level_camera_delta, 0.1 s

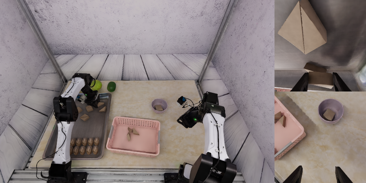R 238 697 429, -36 82 44, 78 1 63, 55. L -301 840 638, 32 94 -11, 15 7 99, 38. Camera 887, -1 74 67, 100 2 0

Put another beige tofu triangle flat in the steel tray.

R500500500500500500501 L501504501500501501498
